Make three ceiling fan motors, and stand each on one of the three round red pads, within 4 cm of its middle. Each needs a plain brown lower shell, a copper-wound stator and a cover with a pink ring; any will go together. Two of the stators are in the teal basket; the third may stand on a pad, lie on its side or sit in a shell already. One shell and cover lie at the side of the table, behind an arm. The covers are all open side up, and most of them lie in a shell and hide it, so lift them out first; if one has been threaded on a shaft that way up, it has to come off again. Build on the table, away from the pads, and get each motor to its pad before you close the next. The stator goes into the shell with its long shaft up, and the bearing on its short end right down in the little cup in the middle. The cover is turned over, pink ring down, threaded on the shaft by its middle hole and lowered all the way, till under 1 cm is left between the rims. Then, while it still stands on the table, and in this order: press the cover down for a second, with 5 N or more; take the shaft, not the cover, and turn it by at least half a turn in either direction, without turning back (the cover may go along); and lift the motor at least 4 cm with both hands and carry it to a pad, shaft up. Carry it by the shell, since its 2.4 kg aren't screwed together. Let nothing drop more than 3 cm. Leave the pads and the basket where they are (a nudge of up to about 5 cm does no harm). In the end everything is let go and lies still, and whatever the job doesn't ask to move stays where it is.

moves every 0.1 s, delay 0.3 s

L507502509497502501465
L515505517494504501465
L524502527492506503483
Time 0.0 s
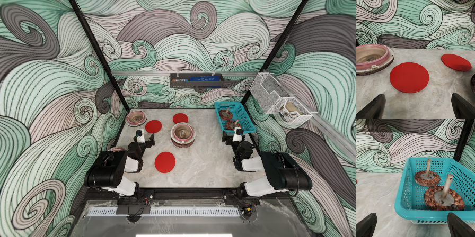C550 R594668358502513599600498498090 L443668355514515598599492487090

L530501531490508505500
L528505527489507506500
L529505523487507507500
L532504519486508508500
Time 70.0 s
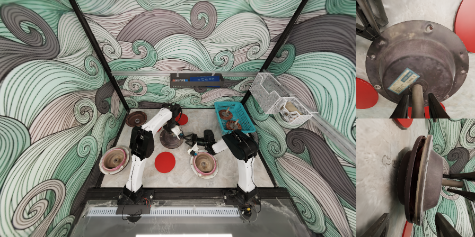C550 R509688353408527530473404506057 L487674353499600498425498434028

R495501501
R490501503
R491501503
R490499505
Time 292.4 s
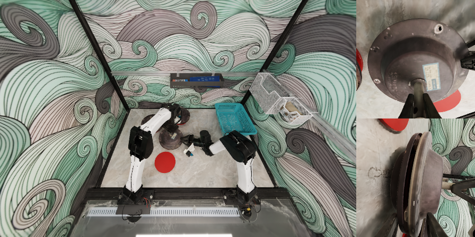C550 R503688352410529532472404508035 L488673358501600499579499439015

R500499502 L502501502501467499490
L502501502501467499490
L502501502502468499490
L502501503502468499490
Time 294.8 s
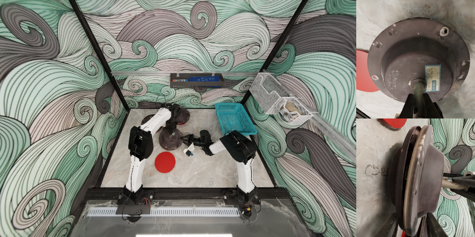C550 R503687353410528533473404508035 L481673358499600500542501591015

L503502505503481499490
L503502505503487499490
L503502505503491499490
L503502505503494499490
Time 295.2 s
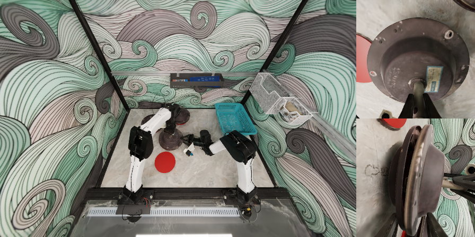C550 R503687353410528533473404508035 L481673357499600500524500597015

L503502505503495499490
L503502505503496499490
L503502505503497499490
L503502505503498499490
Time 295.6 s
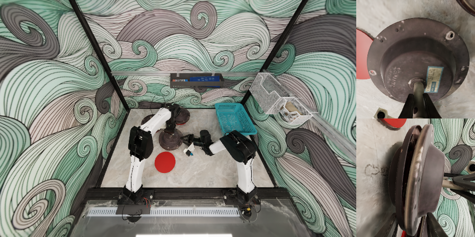C550 R503687353410528533473404508035 L481673357498600500517500599015

L503502504
L503502504
L503502504
L503501504
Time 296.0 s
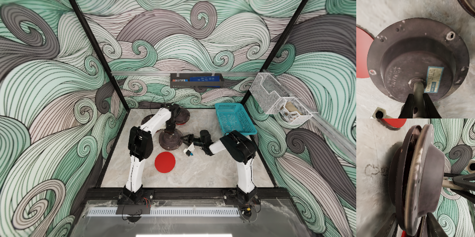C550 R503687353410528533473404508035 L481673357499600500514500599015

L503501504
L503501503
L503501504
L503501504
L503501504
L503501503
R500502499501499500505 L502501503501501499530
R500505499500499500505 L502501503501501499530
R500508499 L500492501500501500523
R503518500498502497500 L493482493496500502500
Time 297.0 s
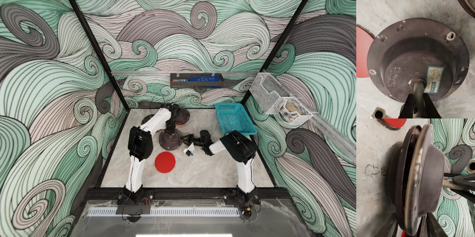C550 R503687353410528533473404508037 L481673357499600501513499599018

R505525501495504495500 L481476491495500500514
R507529502493505493500 L471474489495501498514
R509532503491505493500 L457477485496503493508
R510534503491506492500 L446473485500504489500
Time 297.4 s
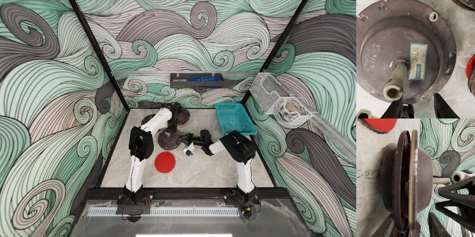C550 R501681352407520530479402499040 L485670362504599509514490599050

R510534503491506492500 L445472486505506484500
R510534503490506492500 L453472490511509481500
R510534503491506492500 L463481491513513481500
R510532503491505492500 L469489492515515482500
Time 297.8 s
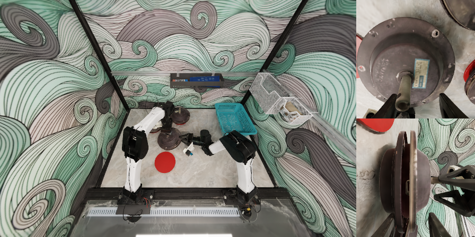C550 R501681352407519530479402498040 L472669361513599508511491599058

R509527502492505493500 L474494493517515483500
R506519501494503495500 L477495493519515483500
R504509499497502498500 L480494493522515484500
R503505499 L482493494524515485500
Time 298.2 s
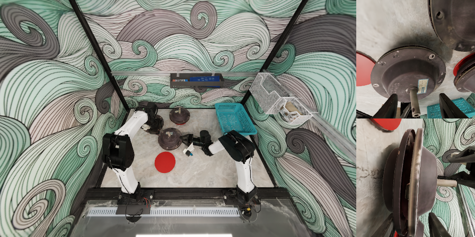C550 R502687353409525532475403504040 L459670359532593518515477596058

R503505499 L485493494525516487500
R502505499 L487493494526515488500
R502505499 L489494493527515489500
R502505498 L490495491528515490500
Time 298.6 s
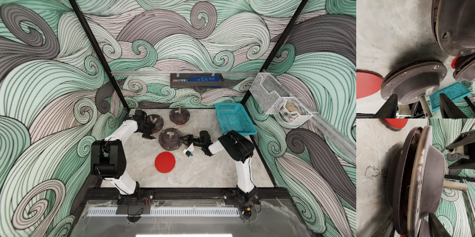C550 R502688353409526533474404505040 L452675356547583529519458589058

R502505498 L492494491529514491500
R502505497 L493492492530514492500
R501504498 L496491491530514493500
R501503498 L496490491531513493500
